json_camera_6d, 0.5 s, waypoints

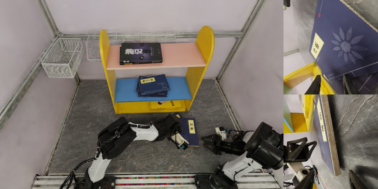R 361 272 851, -77 -4 64, 42 72 55, 58. L 223 213 889, 64 13 76, -58 72 37, 37. Camera 872, 0 -64 -77
{"right": {"position": [0.361, 0.272, 0.851], "rotation": [0.482, -0.692, 0.537, 0.422, 0.721, 0.550], "gripper": 0.058}, "left": {"position": [0.223, 0.213, 0.889], "rotation": [0.498, 0.676, -0.543, -0.583, 0.725, 0.367], "gripper": 0.037}}

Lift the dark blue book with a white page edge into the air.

{"right": {"position": [0.357, 0.271, 0.845], "rotation": [0.490, -0.665, 0.564, 0.381, 0.745, 0.548], "gripper": 0.058}, "left": {"position": [0.224, 0.211, 0.889], "rotation": [0.504, 0.667, -0.548, -0.577, 0.732, 0.361], "gripper": 0.038}}
